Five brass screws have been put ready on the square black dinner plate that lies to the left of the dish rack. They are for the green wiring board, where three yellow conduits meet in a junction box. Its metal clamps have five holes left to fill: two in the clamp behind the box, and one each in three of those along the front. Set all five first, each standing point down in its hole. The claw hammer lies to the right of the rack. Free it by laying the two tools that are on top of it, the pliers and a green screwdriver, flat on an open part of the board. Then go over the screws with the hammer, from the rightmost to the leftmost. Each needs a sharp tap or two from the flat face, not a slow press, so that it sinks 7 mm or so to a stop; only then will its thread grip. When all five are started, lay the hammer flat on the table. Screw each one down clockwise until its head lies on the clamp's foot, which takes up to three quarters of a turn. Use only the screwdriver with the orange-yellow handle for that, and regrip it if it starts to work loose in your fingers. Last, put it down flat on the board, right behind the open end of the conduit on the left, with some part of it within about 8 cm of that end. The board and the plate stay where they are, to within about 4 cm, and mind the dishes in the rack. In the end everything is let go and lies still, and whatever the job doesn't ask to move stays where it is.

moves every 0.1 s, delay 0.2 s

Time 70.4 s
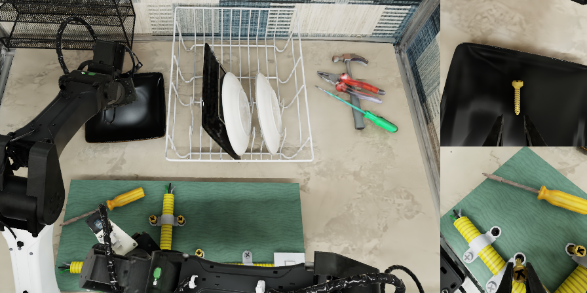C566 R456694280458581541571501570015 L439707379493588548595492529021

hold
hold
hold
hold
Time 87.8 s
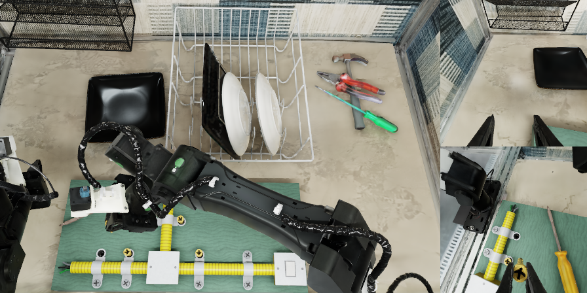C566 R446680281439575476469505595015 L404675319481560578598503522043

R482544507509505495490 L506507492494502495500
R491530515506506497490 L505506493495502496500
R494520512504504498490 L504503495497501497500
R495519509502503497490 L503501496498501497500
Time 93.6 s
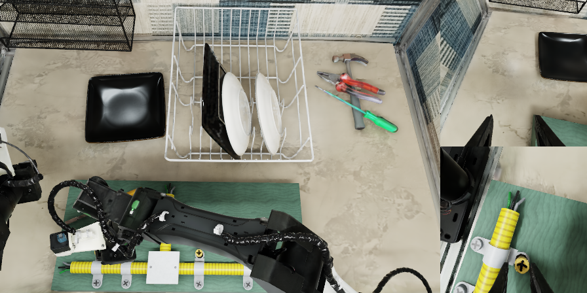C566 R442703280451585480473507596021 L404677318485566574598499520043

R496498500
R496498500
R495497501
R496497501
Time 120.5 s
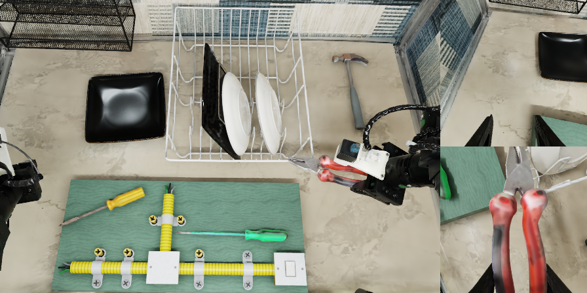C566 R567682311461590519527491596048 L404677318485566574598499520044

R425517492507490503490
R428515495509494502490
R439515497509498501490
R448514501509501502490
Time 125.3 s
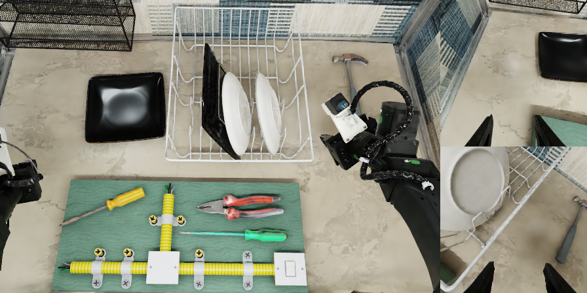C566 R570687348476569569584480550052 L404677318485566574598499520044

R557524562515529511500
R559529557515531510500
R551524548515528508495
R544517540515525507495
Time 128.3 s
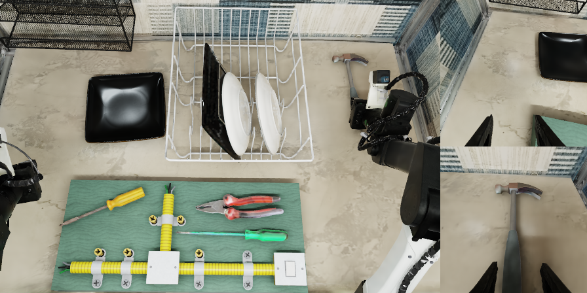C566 R598710382502554584600497499047 L404677318485566574598499520044

R493518507499498502500
R493518506
R493515507
R494506507
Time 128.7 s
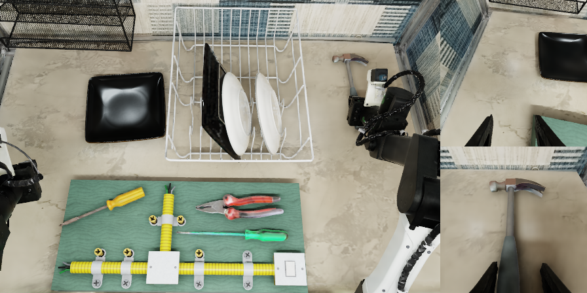C566 R599717384502556583600498499047 L404677318485566574598499520044

R493505504
R492506501
R492507501
R492507501
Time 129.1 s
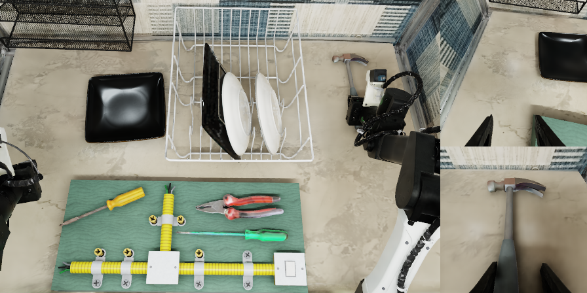C566 R599717385502554584600498499047 L404677318485566574598499520044

R492507500
R493507500
R493507499498498501500
R493507499498498501500
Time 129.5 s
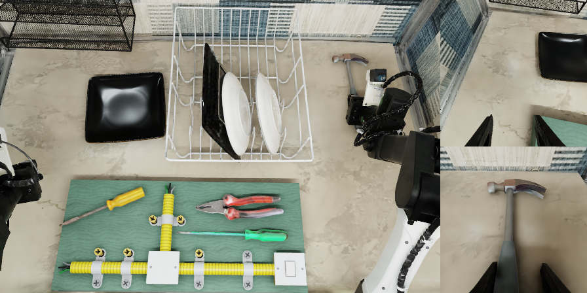C566 R599717386502553585600498499047 L404677318485566574598499520044

R494507498498498501500
R494507498498499501500
R494507498497499501500
R494507498497499501500
R494507497497499501460
R495507497497499501460
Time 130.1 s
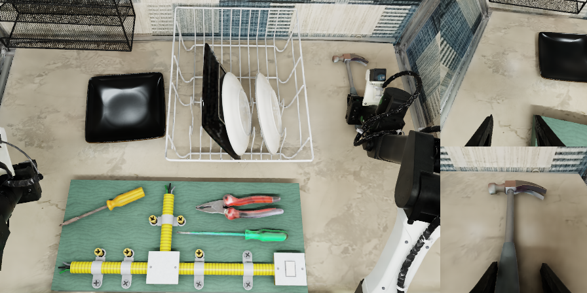C566 R599716386502553585600498499047 L404677318485566574598499520044

R498508496497500501472
R501507495497501501480
R501507495497501501480
R501507495497501501480
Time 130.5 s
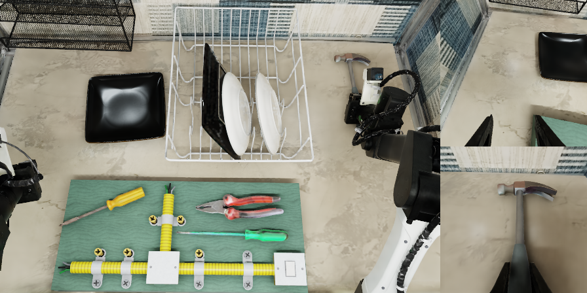C566 R597716387499553585600499501022 L404677318485566574598499520044

R501507495497501501490
R501507495497501501490
R501507495497501501490
R501506495497501501490
R501506495497501501490
R501506495497501501490
R501506495497501501490
R501506495497501501490
R501506495497501501490
R501506495497501501490
R501506495
R501506495
R500506495
R500506496
R500505496
R500505496
R500505496
R500499495
R500493495
R500478490
R499462485
R496443477502497496490
R493426475507493492490
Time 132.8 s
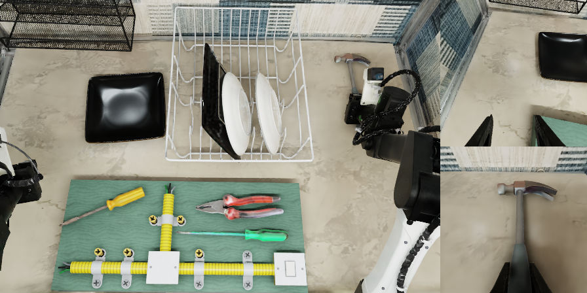C566 R596715382499558581600501500022 L404677318485566574598499520044

R487408474517487485490
R483390477527481478490
R478374480537477473490
R474362485544474470490
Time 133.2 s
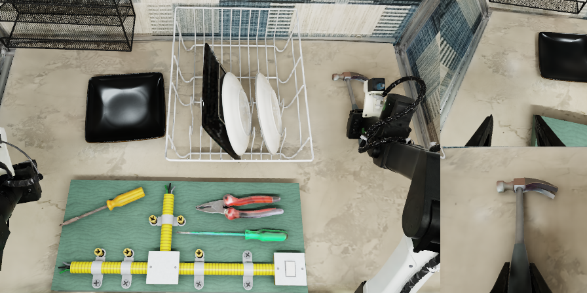C566 R592711366497567574600499505022 L404677318485566574598499520044

R469356487550472469490
R463357484553470468490
R456365477554469467490
R450372472555468467490
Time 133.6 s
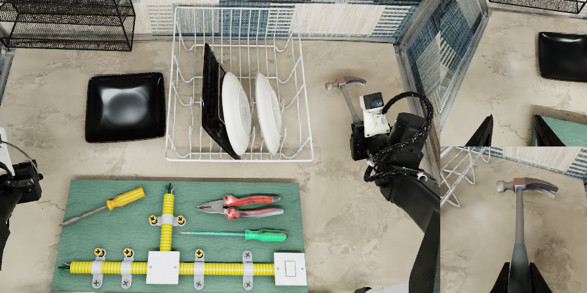C566 R585693351491556583595480524022 L404677318485566574598499520044

R444378466556467466490
R441383461557467466490
R439392456558467466490
R438400452558466467490
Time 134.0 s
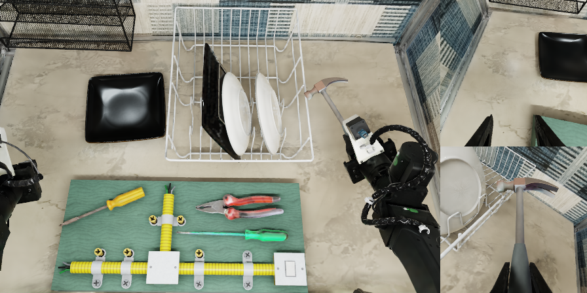C566 R569677335473536589576451542022 L404677318485566574598499520044

R438414449557466467490
R439424447556466468490
R440438444555467469490
R443448443553467471490
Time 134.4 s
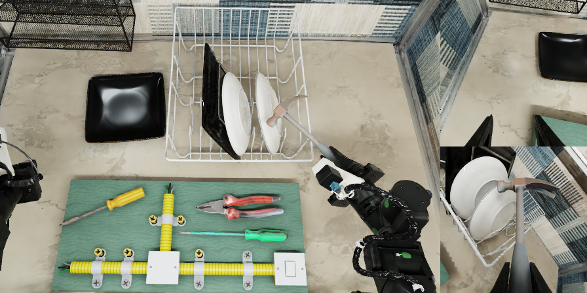C566 R551670319449519584545423545022 L404677318485566574598499520044

R447459443552468472490
R451466444551468474490
R455472444551468476490
R459476445550468478490
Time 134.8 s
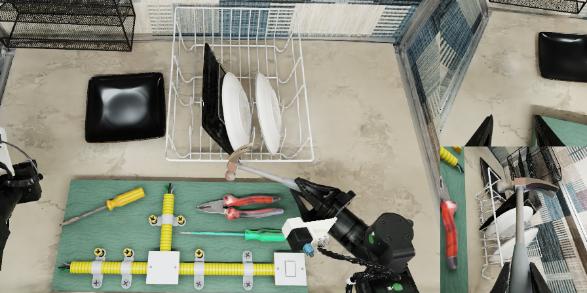C566 R536673304428515568513407535022 L404677318485566574598499520044

R466476451548471483490
R471475457545474487490
R482466474539482495490
R490456488534490501490
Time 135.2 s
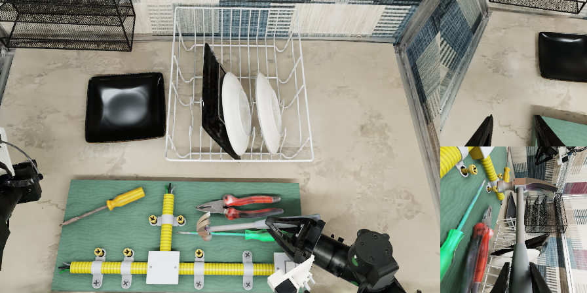C566 R524681288413521544483402512022 L404677318485566574598499520044

R496448499530496507490
R497444502528497510490
R497444503526498510490
R497444502526498511490
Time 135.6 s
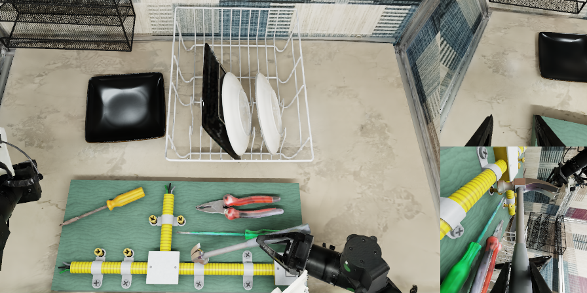C566 R522684284411524539475403503022 L404677318485566574598499520044

R496445501524497511490
R497448502521498511490
R497454502518498510490
R497461501515498509490
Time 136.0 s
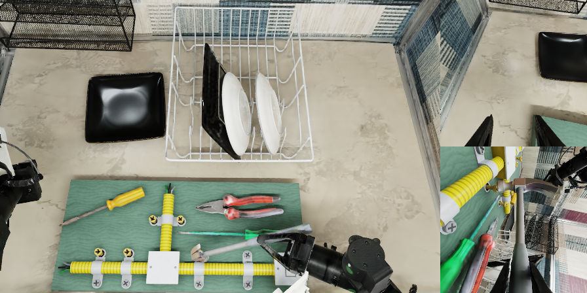C566 R522679284410519539477403494022 L404677318485566574598499520044

R498470502512499507490
R499479502509500505490
R500485503507501504490
R500489503505501503490
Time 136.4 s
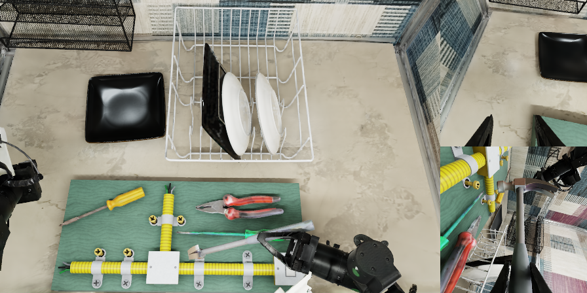C566 R521672284408511538482403485022 L404677318485566574598499520044

R501493503503501502490
R501497502
hold
R500502501
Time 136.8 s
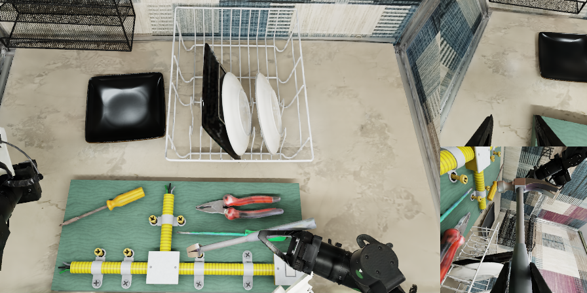C566 R522670284408506539485403481022 L404677318485566574598499520044

R500503501
R500503500
R500502500
R500502500
R500502500
R500502500
R500502501
R500502501
R496551507480504488490
R491598512460507477490
R497544505483507492490
R508467494516506513490
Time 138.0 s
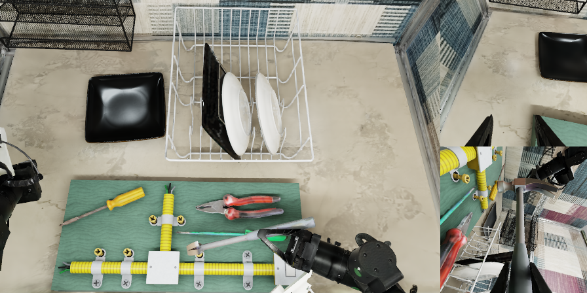C566 R520678286410519539477403494022 L404677318485566574598499520044

R514443489527505518490
R507461493518502513490
R500502500
R498515501495500497490
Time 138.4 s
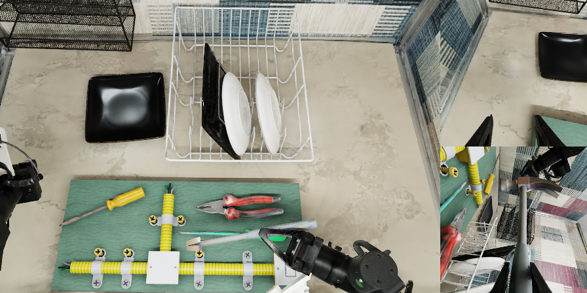C566 R522667284411500545490403479022 L404677318485566574598499520044

R499513500496500498490
R499510500497500499490
R499509501
R500507501
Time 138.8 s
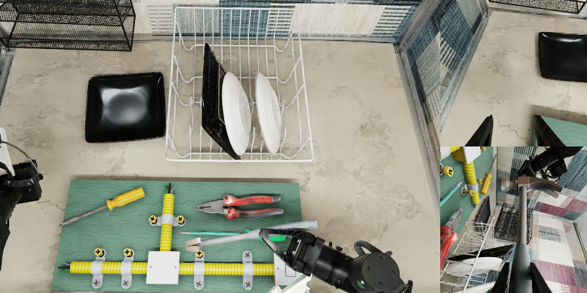C566 R522668284411502545488403481022 L404677318485566574598499520044

R500505500
hold
hold
hold
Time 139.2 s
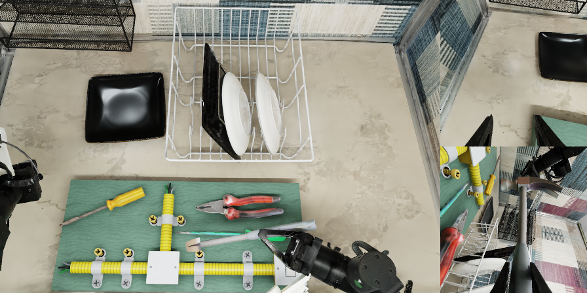C566 R522670285411504545487402483022 L404677318485566574598499520044

hold
R499502501499501497490
R499505502498502494490
R497553505479501480490
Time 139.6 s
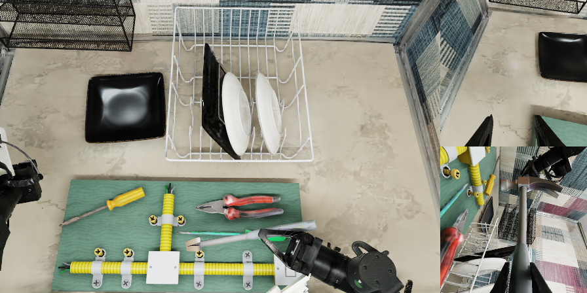C566 R522670285411503545488402483022 L404677318485566574598499520044

R496598508461501467490
R500536504486501486490
R506451496520501511490
R511444489527501514490
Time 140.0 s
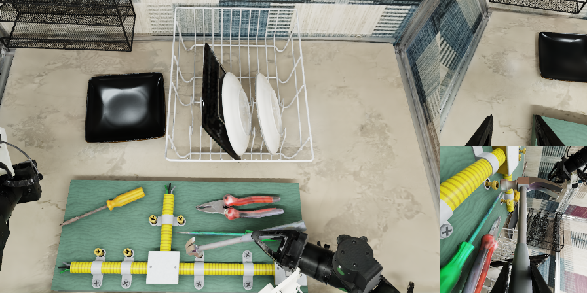C566 R520684287414528543472404505022 L404677318485566574598499520044

R505459493519499510490
R500493499504499499490
R499504501500499496490
hold
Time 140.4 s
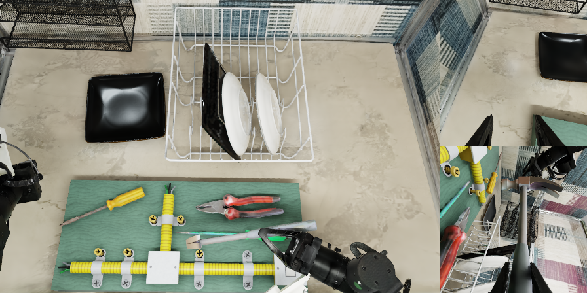C566 R522672285412508547484402487022 L404677318485566574598499520044

R500495500503499499490
R499494499503499500490
R499494499
R500494499
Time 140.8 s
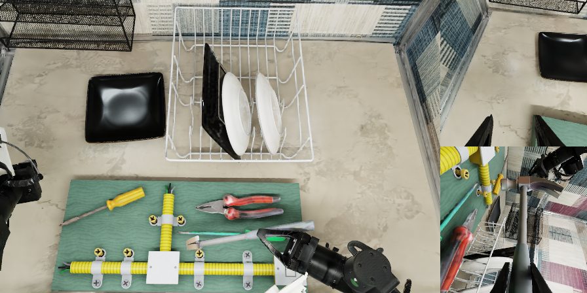C566 R521673285412510547482403486022 L404677318485566574598499520044

R500494500
R500494499
R500494499
R500495500
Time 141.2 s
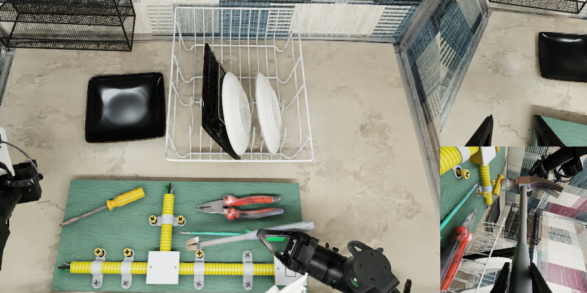C566 R521673285412509547482403486022 L404677318485566574598499520044

R500497500
hold
hold
hold
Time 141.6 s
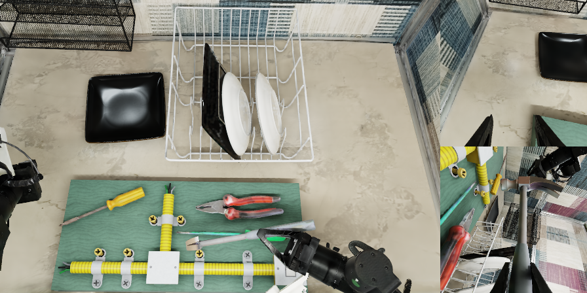C566 R521672285412509546482403486022 L404677318485566574598499520044

R497548503481501485490
R495597505462501470490
R498543501483501487490
R507468494514502511490
R512447489525502517490
R506468493515500511490
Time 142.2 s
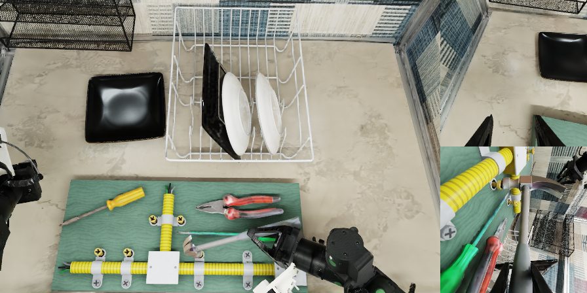C566 R521674286413515547478403491022 L404677318485566574598499520044

R499510500
R498524502494500494490
R499518501496500496490
R500515501497500497490
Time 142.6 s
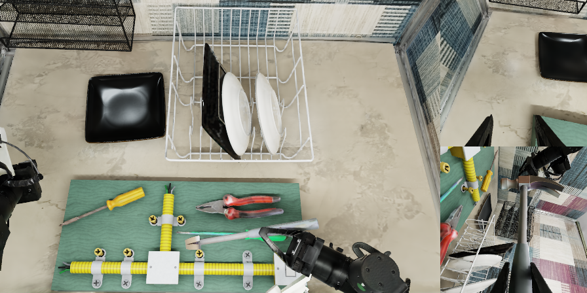C566 R521668285412505547485403482022 L404677318485566574598499520044

R500514501497500497490
R500513500497500498490
R499510500
R499506500
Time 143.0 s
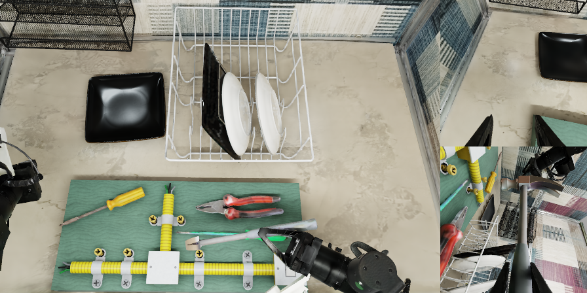C566 R521670285412508547483403484022 L404677318485566574598499520044

hold
hold
hold
hold
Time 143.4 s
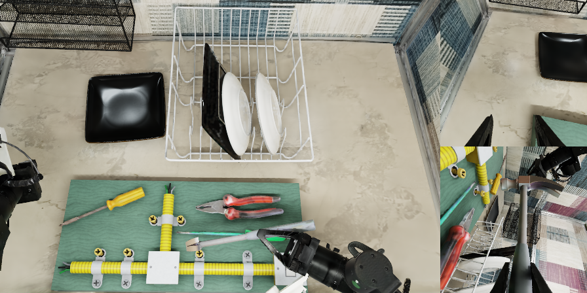C566 R521672285412509547482403485022 L404677318485566574598499520044

hold
hold
hold
R500498500
hold
R500498500
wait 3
R495496510
R490494520501499500490
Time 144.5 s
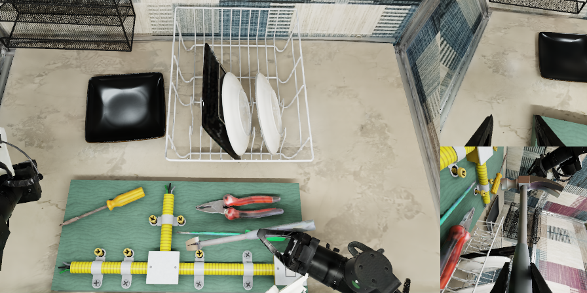C566 R521672285412509547482403485022 L404677318485566574598499520044

R482491534502498500490
R477482544505497502490
R477466542510495506490
R477449537516494509490
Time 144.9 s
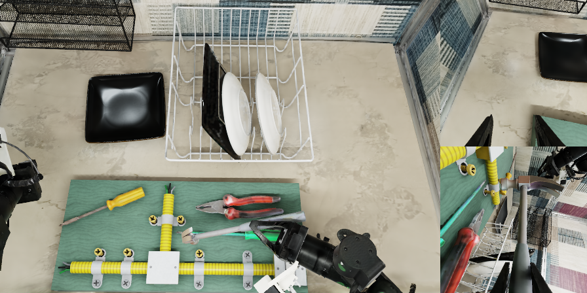C566 R517682295414523546473404499022 L404677318485566574598499520044

R484445521519494511490
R489454509516494509490
R495471501511495505490
R497484500506496502490
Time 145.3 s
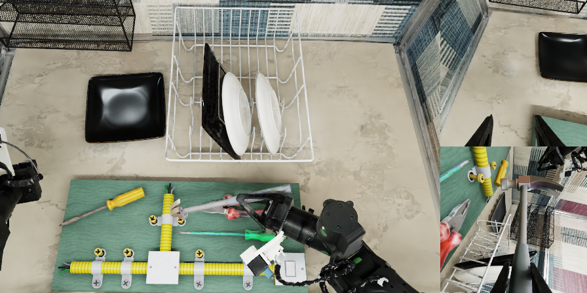C566 R512672302412511545481403488022 L404677318485566574598499520044

R498489501504498501490
R499490502504499500490
R499491503503499500490
R500493503
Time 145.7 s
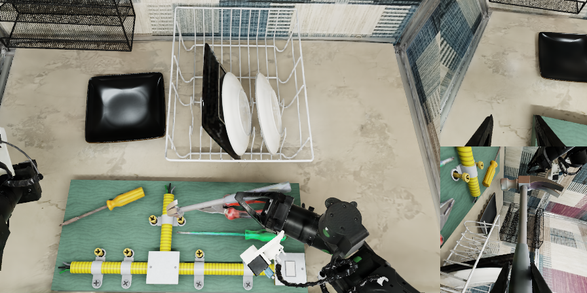C566 R511670302411509544483403485022 L404677318485566574598499520044

R500498501
R500503500
R500505499
R500505499
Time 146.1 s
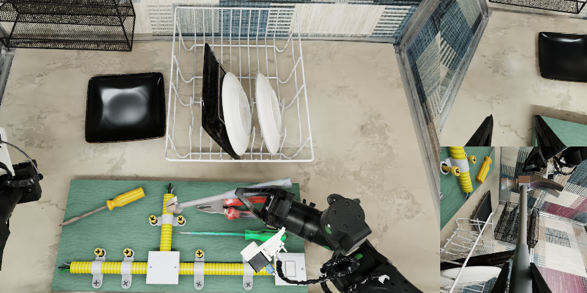C566 R511667303410507544484403482022 L404677318485566574598499520044

R500505500
R500504500
R500504500
R500503500
hold
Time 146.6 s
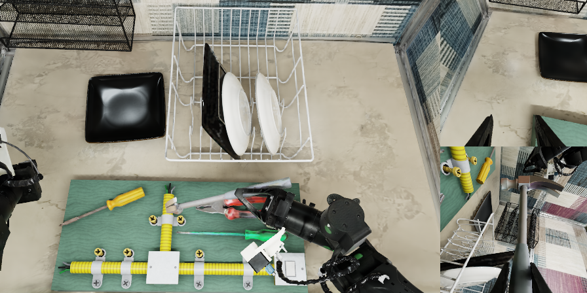C566 R511668303410508543483403483022 L404677318485566574598499520044

hold
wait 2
R498564506479500486490
R495628511459500472490
R499552504483501487490
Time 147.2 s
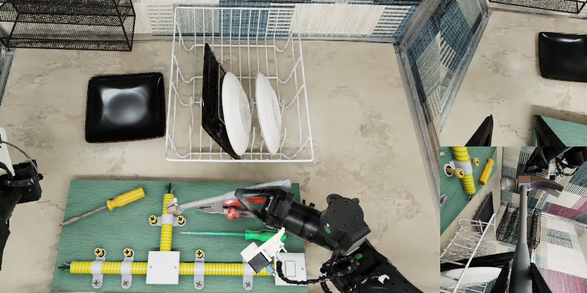C566 R510675304411516542478403490022 L404677318485566574598499520044

R507445491517501508490
R515420482527502512490
R508443488519500509490
R501493497503500501490
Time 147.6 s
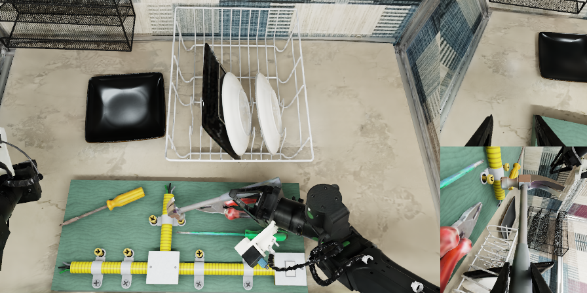C566 R512665304411508545482403482022 L404677318485566574598499520044

R499517501495500496490
R500513500497500497490
R501503499
R501501499
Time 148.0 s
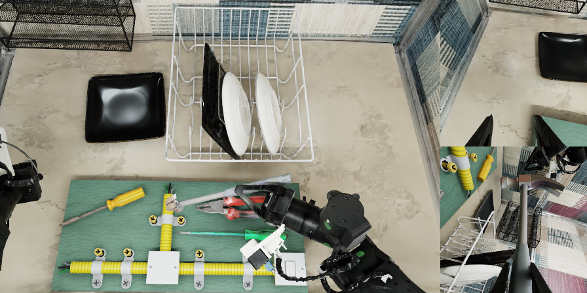C566 R511667304411510544481403484022 L404677318485566574598499520044

R501501499
R501501498
R501501499
hold
hold
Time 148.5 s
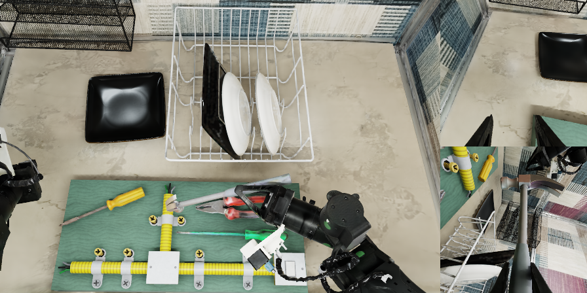C566 R511667304411511544480403483022 L404677318485566574598499520044

hold
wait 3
R483500501499500501490
R467500502497500502490
R454501505496500503490
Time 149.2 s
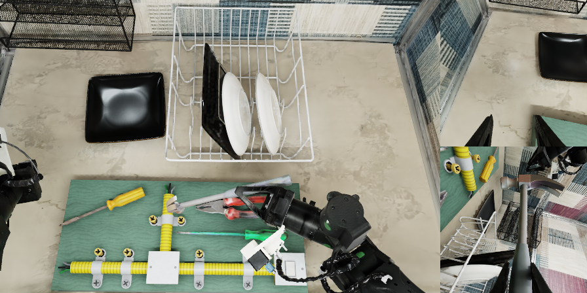C566 R511667304411511544480403483022 L404677318485566574598499520044

R451495511496502505490
R468482517500505507490
R484473517503506508490
R495472513504506508490
